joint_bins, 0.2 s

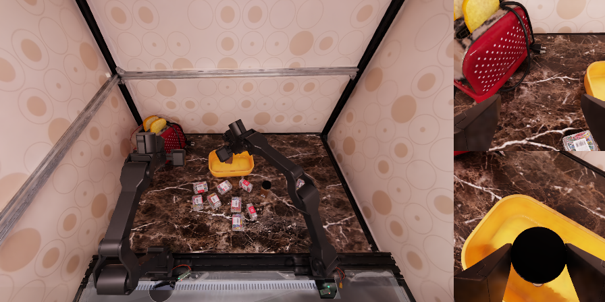R joints 36 129 124 -46 0 0, 475 43 173, 51 38 -77, 59 -80 -1, 39. L joints -1 70 74 -43 -1 0, 354 301 290, 78 1 -62, 0 -100 -2, 63. Camera -124 55 876, 64 0 -77, -1 -100 -1

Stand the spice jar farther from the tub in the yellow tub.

128 130 123 133 128 128 80 128 128 128 128 128 128 186
